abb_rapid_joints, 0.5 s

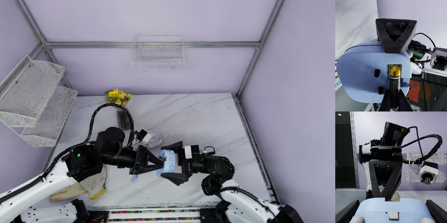R joints 33 53 17 65 -53 23, 133 -50 303, 0 96 27, 100 0 0, 90. L joints -54 65 65 -27 36 -73, 116 -32 311, -6 -92 -38, -2 -38 93, 13. Camera -119 -52 889, 63 -2 -78, -2 -100 1
T_ROB_R: MoveAbsJ [33.5,53.2,16.8,64.5,-53.0,22.6], vmax, fine, tool0;
T_ROB_R: g_MoveTo 89.5;
T_ROB_L: MoveAbsJ [-54.2,64.7,64.6,-27.2,35.5,-73.5], vmax, fine, tool0;
T_ROB_L: g_MoveTo 12.6;

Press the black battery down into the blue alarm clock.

T_ROB_R: MoveAbsJ [33.4,53.2,16.8,64.5,-53.1,22.6], vmax, fine, tool0;
T_ROB_R: g_MoveTo 49.3;
T_ROB_L: MoveAbsJ [-54.0,64.5,63.9,-26.8,34.7,-73.6], vmax, fine, tool0;
T_ROB_L: g_MoveTo 0.0;
